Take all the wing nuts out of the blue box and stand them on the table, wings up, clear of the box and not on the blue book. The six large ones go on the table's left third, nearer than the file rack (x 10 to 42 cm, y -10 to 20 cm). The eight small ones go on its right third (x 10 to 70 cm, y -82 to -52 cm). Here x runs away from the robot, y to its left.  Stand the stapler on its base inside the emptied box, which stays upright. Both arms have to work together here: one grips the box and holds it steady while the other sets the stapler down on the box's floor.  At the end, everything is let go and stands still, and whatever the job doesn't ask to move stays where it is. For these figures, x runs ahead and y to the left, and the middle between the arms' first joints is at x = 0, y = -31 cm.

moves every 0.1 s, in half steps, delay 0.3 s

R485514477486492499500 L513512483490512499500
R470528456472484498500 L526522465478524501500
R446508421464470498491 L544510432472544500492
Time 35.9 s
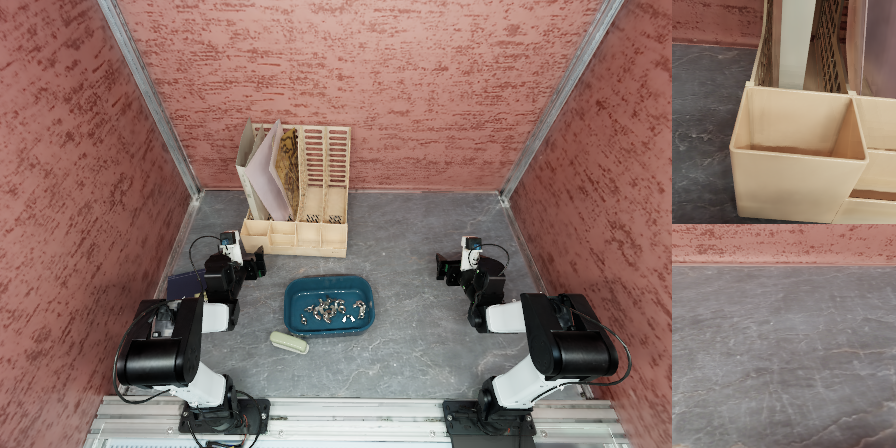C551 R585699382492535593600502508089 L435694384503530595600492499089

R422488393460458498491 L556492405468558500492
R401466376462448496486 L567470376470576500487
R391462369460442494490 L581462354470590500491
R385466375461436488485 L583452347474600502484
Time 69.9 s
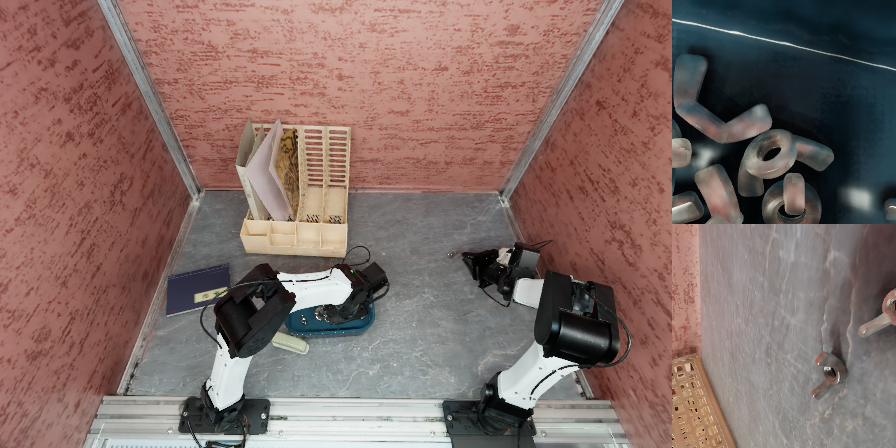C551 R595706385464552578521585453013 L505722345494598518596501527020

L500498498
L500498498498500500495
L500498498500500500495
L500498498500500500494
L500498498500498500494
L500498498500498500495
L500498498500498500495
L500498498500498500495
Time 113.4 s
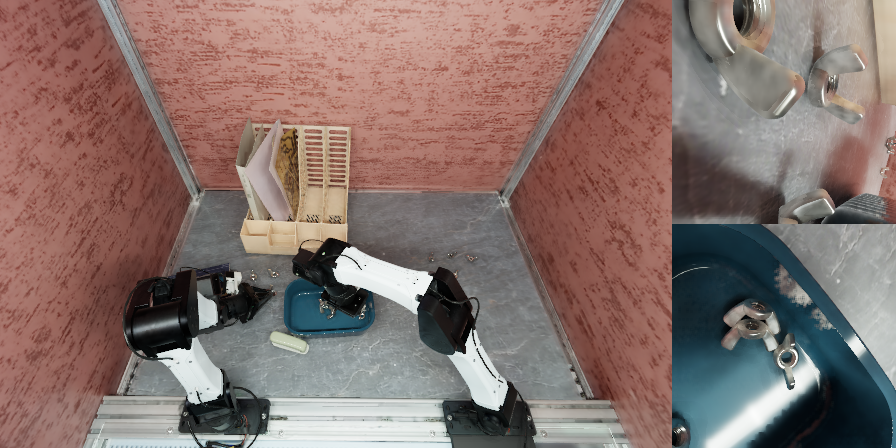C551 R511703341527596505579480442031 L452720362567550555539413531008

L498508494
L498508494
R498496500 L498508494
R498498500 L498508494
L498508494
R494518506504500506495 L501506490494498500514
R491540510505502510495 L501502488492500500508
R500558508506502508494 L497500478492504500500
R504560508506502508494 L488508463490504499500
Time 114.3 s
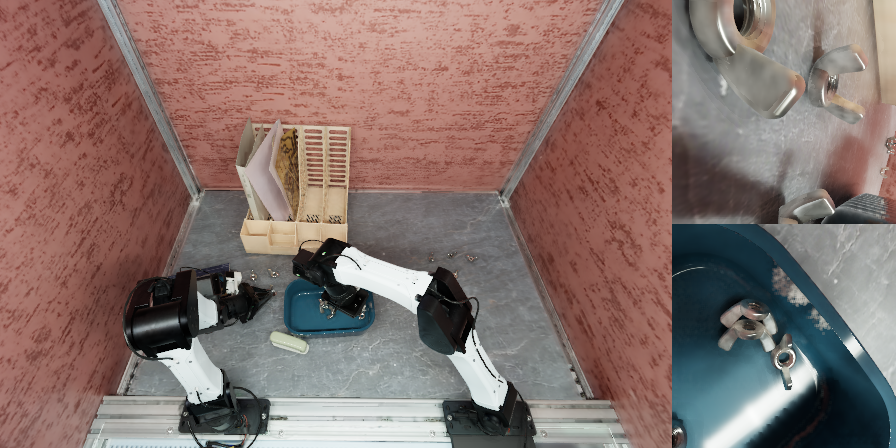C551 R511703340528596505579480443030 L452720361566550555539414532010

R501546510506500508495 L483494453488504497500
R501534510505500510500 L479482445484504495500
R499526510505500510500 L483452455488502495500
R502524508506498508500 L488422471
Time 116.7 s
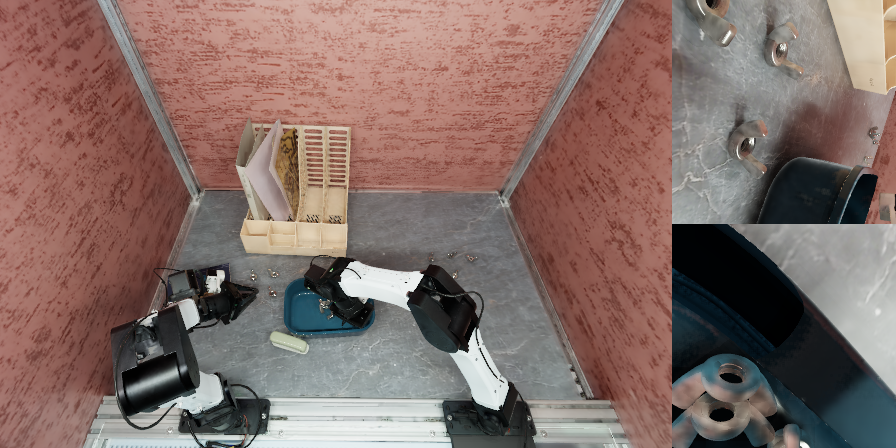C551 R515721341527596505579481442003 L444706355565552555539415535015

hold
hold
hold
hold
hold
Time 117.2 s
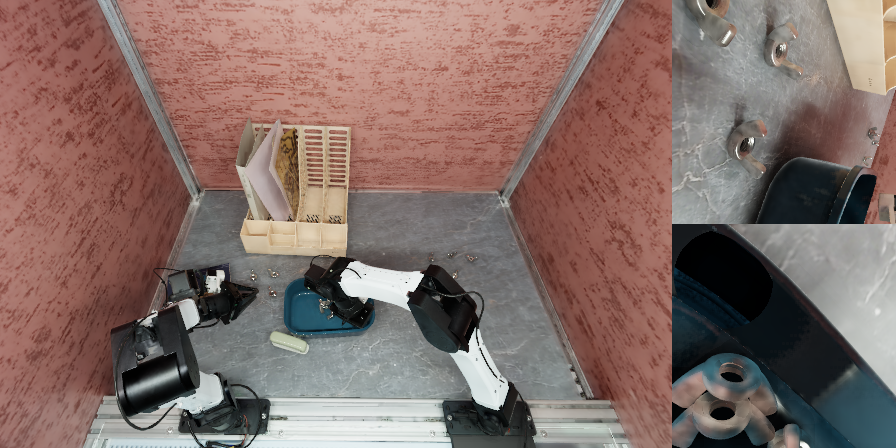C551 R515721341527596505579481442003 L444706355565552555539415535015

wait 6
R498490492498500498500 L500504496
R497482484498502496500 L500506494496500500500
R503464482496500494500 L509506486490502503520
R511450481494502492500 L517506479484506507520
R501424482496500494500 L534496472479512519511
R491402485498496496500 L548488467476520529500
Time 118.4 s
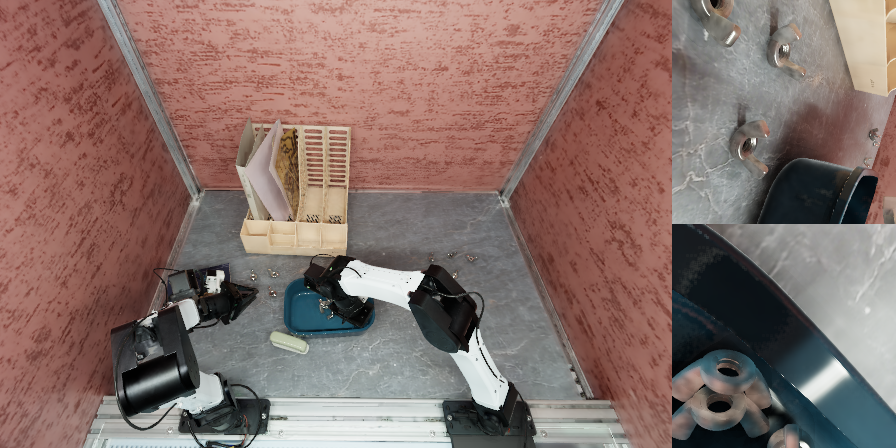C551 R516719340528596504579480442003 L444707355565553554539415536020

R516402509502492504500 L564476464477528543500
R550412529506490508500 L572474462475532551500
R607446550506488508500 L580476463479536557500
R644478568508488506500 L578480464484536561500
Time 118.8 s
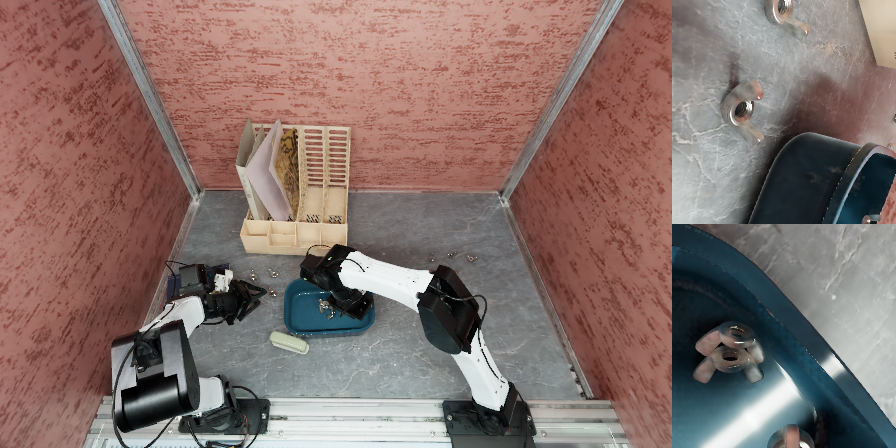C551 R514709341528596504579480442003 L449705352564561547547421539035

R662510573508486504500 L580486467492538564500
R654522577510482507500 L582488471498538562500
R644526578510480509500 L581500481505536554500
R642526580512478509500 L579512489507532547500
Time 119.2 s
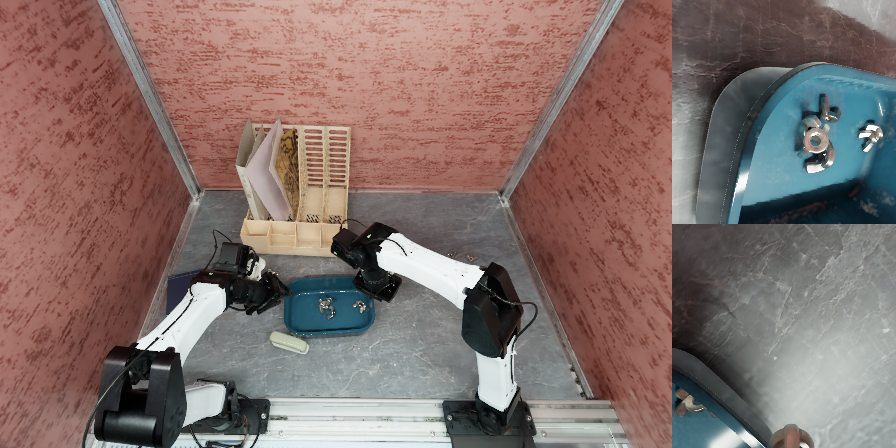C551 R533695347522597507581486442004 L469697347554580526577441523035

R643528582512478509500 L558530497506520532500
R644532580511478511500 L544540507505510518500
R641536582513480511500 L522542507501502512500
R641540582513480513500 L512538509500498508500
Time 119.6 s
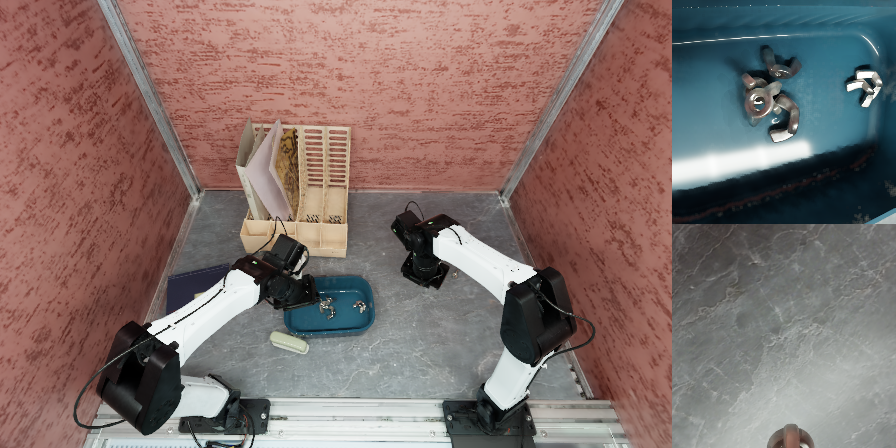C551 R562697357519598509581490443004 L486694342540590518592460498035

R633548582515484511500 L506532504
R629562584514488509500 L502526504
R582588565510490507500 L498522502
R543602551508492506500 L498522502
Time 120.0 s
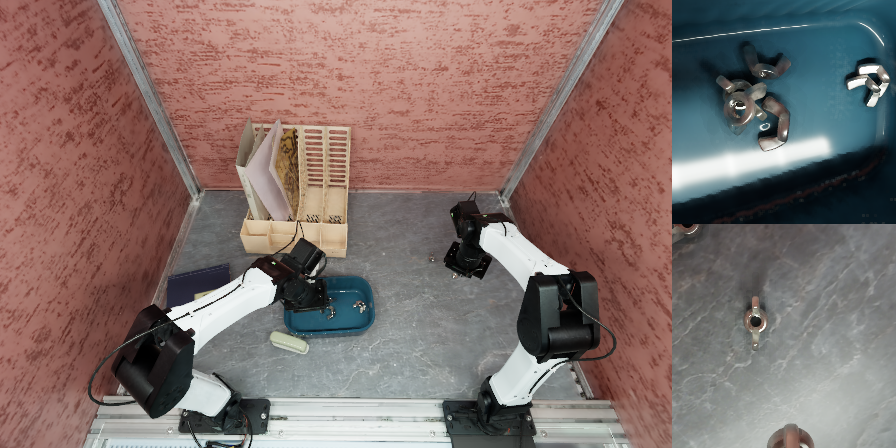C551 R590700367516598513581495442004 L490698342535592517594465495035

R506590530506492506500 L496522500
R491580514500494506500 L496522500
R489558511500496506500 L496518500
R489544513502498506500 L500510500
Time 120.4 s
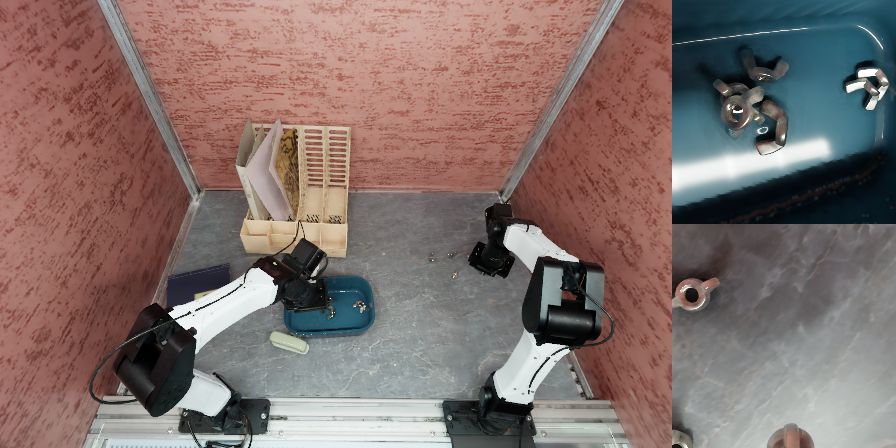C551 R606709372514598514581497442004 L491699343535592517594465495035

R489534513502498506500
R489534511502498506500
R489534509
R489534509
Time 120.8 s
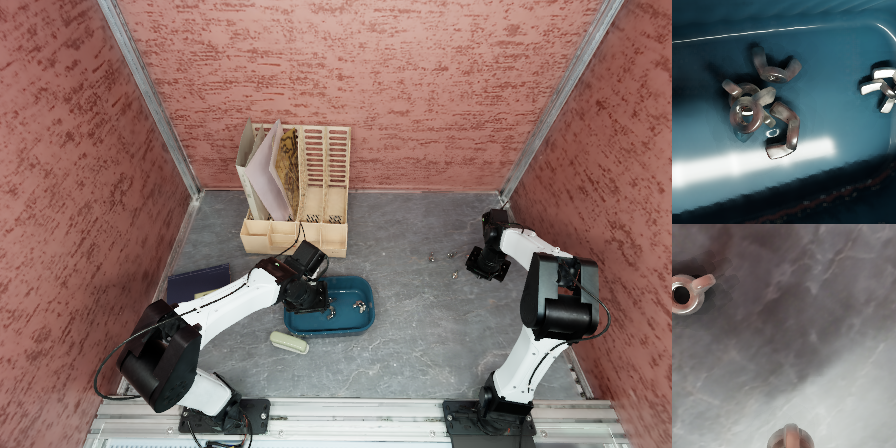C551 R606714372514598514582497443004 L490701343533593517594467496035

R492528506
R494516506
R498504506
R500500504
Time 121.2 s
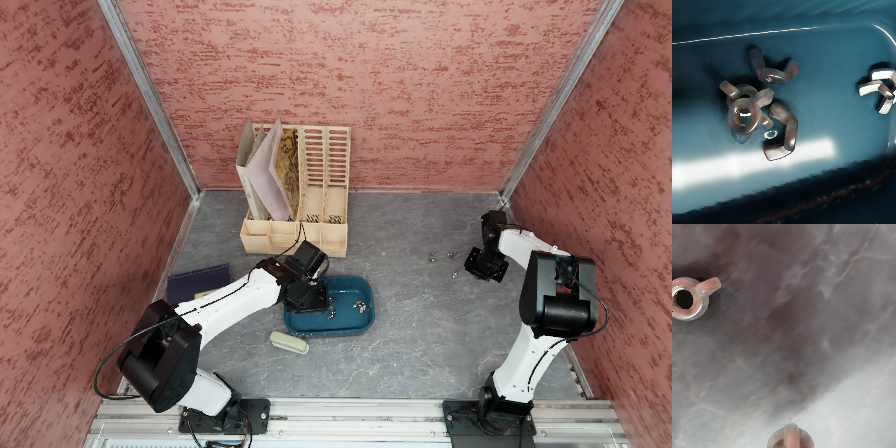C551 R606717373512598514582498443004 L491701343533593517594467496035

hold
hold
hold
hold
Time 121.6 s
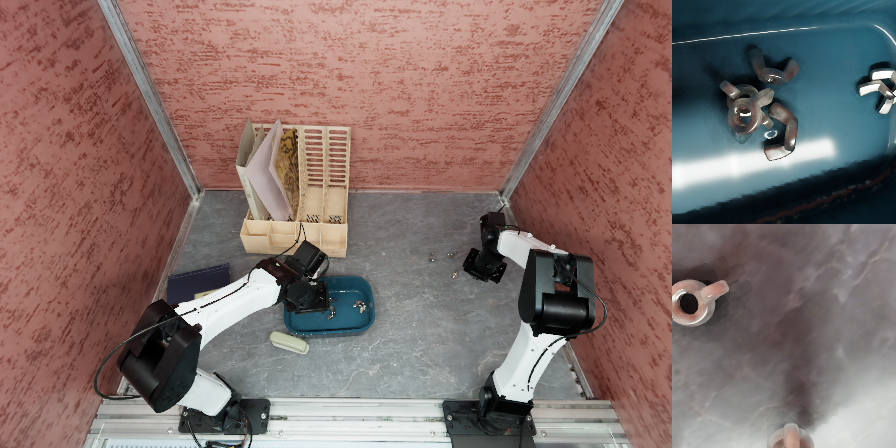C551 R605718374511598515582500443004 L491701343533593517594467496035

hold
R500504500 L511516513502490496495
R500508502 L525530525506480494495
R500512500 L531546526506482494494
R500512500 L535552524506488494494
R500508500 L529542524506494494495
R502506500 L525534521506496496500
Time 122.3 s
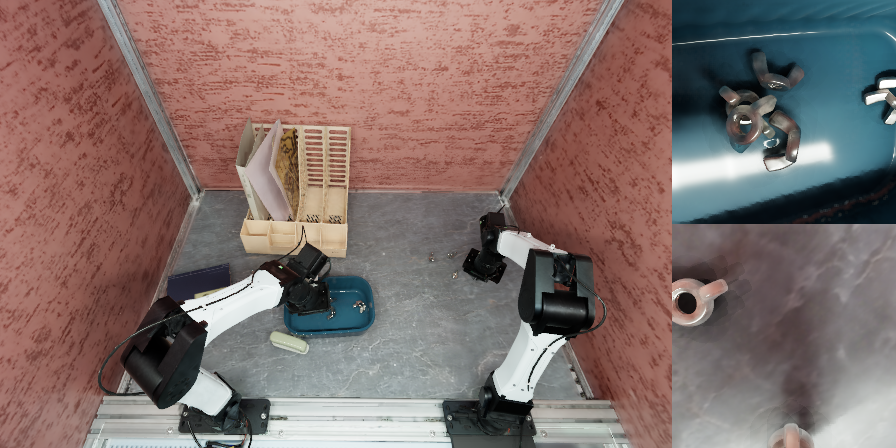C551 R605719374511598515582499443004 L492705343533593518594467500030

R502504502 L523524519506498496500
L521522517506498496500
R500500500500500498514 L515524513502500498500
R500500494498500500513 L510524509
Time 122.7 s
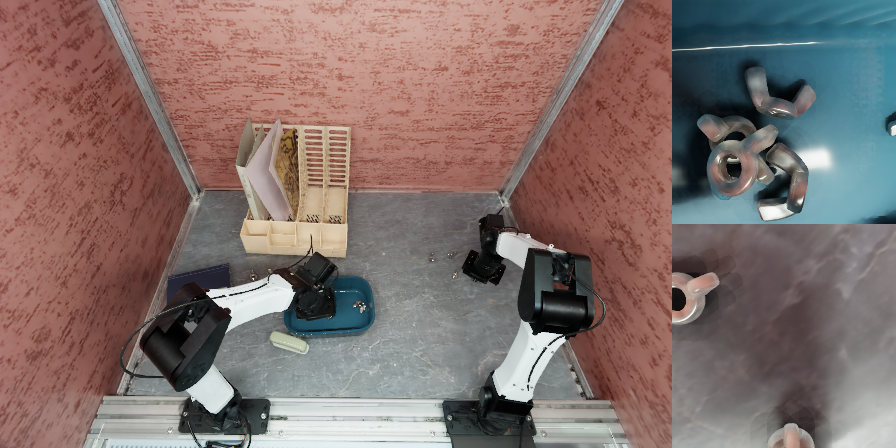C551 R605720373511598514582499443004 L495714345532593518594467503025

R497482484494500500508 L506514506
R495464476492500500500 L506504504
R492428473492500500500 L506498506
R491392481 L506498504
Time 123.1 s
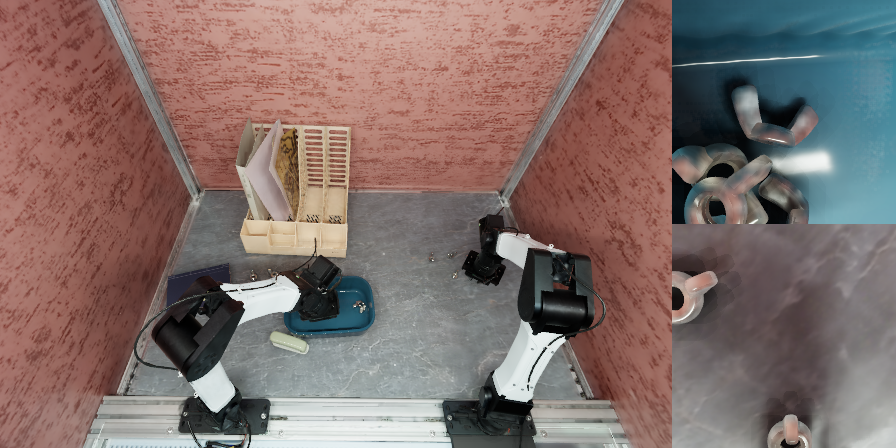C551 R605720373511598514582499443016 L497718345532593518594467503025

R494382506510500497500 L504498502
R495392516516500497500
R498434506510502497500 L502500502500500500495
R498462500 L502500502500500500495
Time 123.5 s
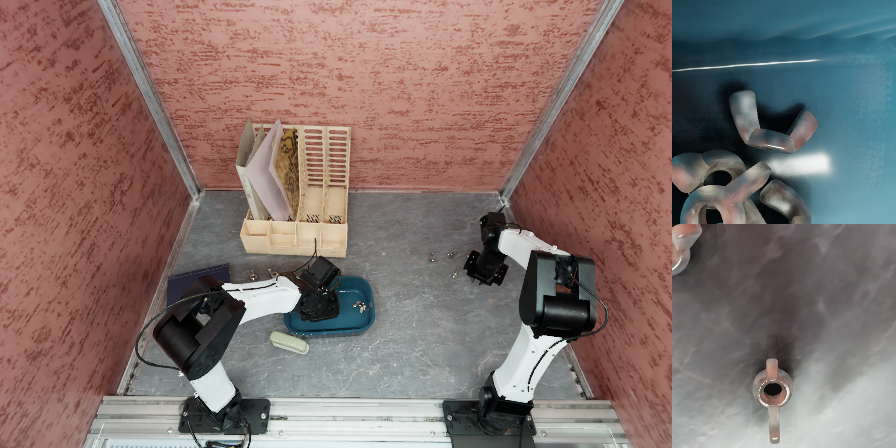C551 R604716369510599508582497443016 L497719346532593519594467503025

R498474500 L500500502500500500494
R500474502 L502500502500500500494
R500472506 L502500502500500500494
R502472506 L500500502500500502494
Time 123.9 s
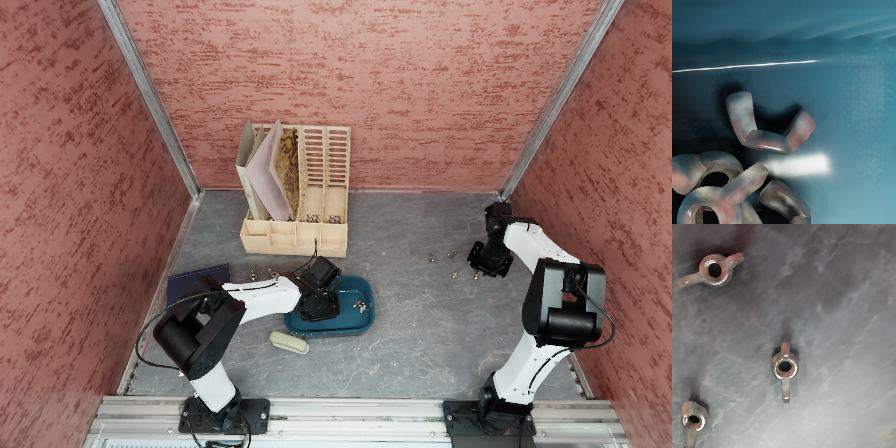C551 R604706371510599513583499444016 L497719346532593519594466503019

R502474506506502498500 L498500500500500502495
R502478506 L498500498498500502495
R502486502 L496502498498500502495
R502496502 L496502498498500502495
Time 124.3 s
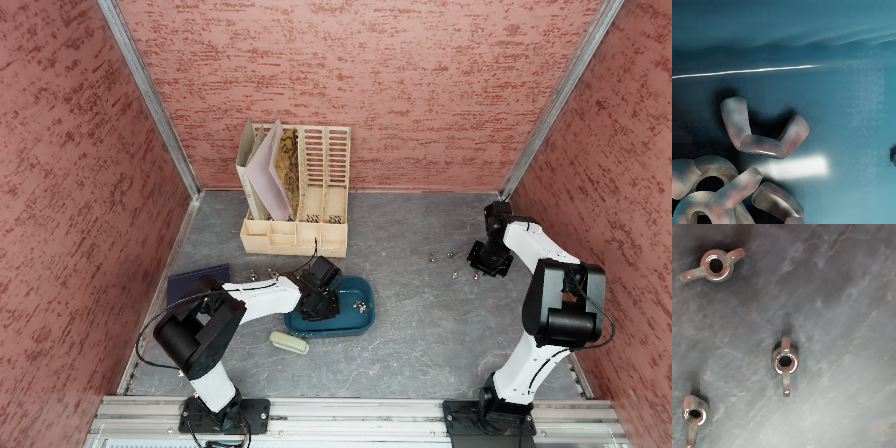C551 R603705371511599513583499444016 L498718346533592520594466502011

L496502498498500502495
L496502498498500502495
L496502498498500502507
L496502498
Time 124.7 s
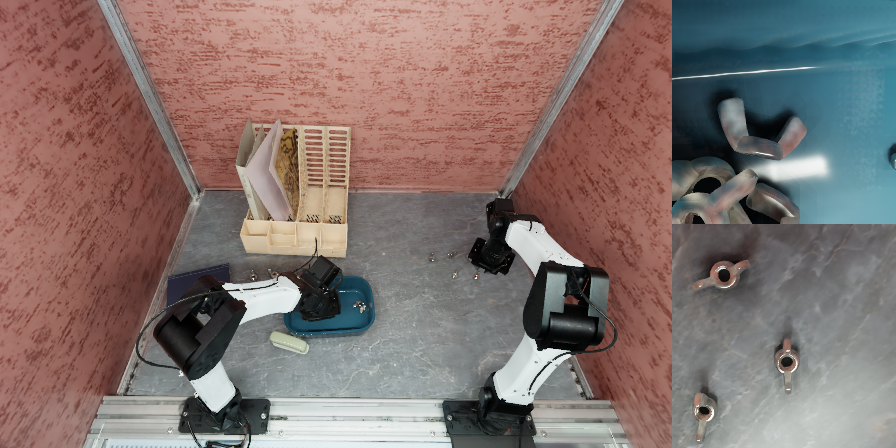C551 R603703372511598515582500443016 L498718346533592520594466502008

L496502498
L496502498
L498502496
L498502496
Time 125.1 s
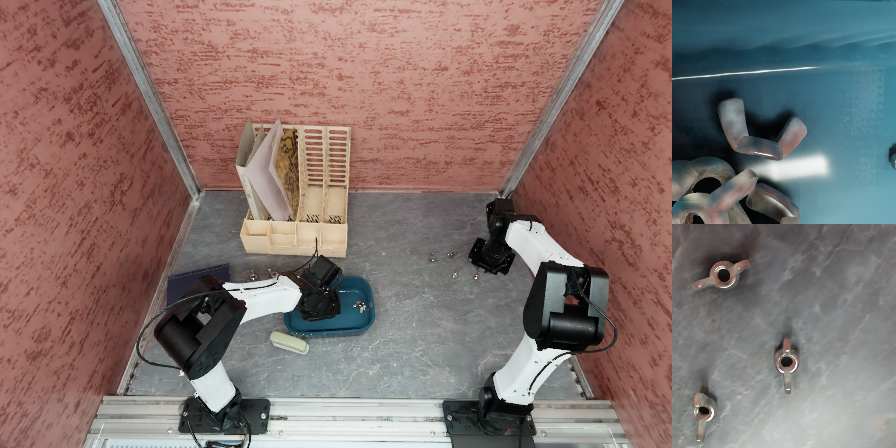C551 R604703372511598515582500443016 L498718346533592519594466502008

L498502498
hold
R488502491496494498516 L500496496498500502500
R479502487492486498516 L504492494496500504500
R451500475488472495508 L500476492496500506500
R430496466484460493500 L499462490496500506500
R404494456483448489500 L487434487496500506500
R393490448481440487500 L477408487500498506500
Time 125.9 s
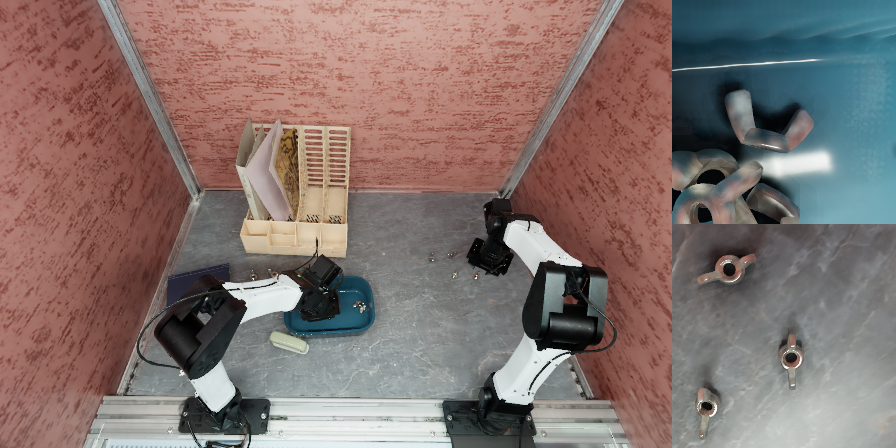C551 R602703371511598515584498446032 L497718345531594517595468503008

R387492443481436485500 L441378481503494516500
R391494442479436483500 L409366473504490528500
R393494442481438481500 L368388464501484548500
R395492446483438479500 L334418460496478566500
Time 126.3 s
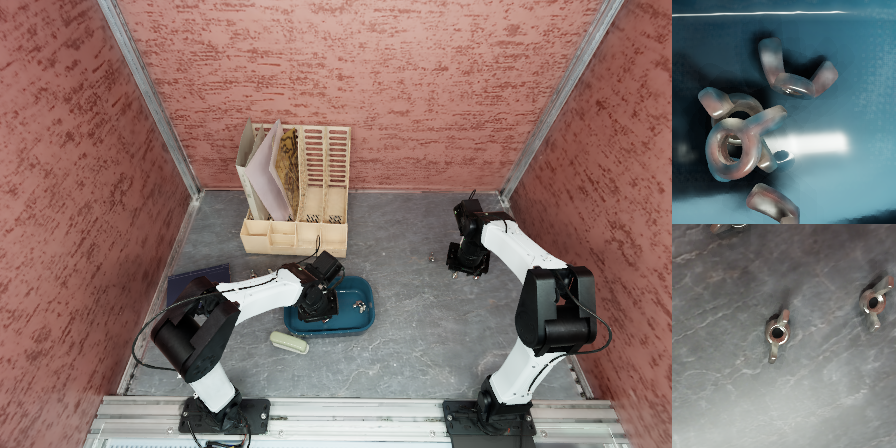C551 R585701367512599512595492470032 L493712342523597510597476505008

R395488452487438479500 L316454453490472576500
R394490458489438477500 L312470453488470577500
R396498458487438475500 L316480455486470573500
R398504458488438471500 L320486460486470573500
